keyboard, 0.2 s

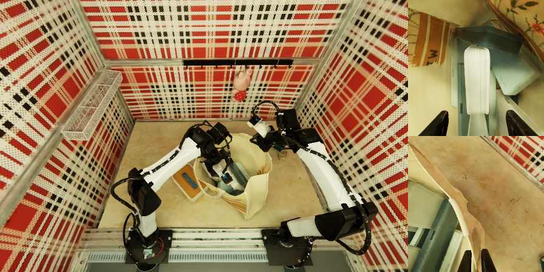R 222 592 464, -47 72 50, 66 -8 74, 9. L 90 651 338, 50 86 -14, -82 41 -40, 57. Camera 886, 0 77 63, 100 1 0

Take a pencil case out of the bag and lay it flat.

R> x9 L> d4 f10 w1 i2 q2 j1
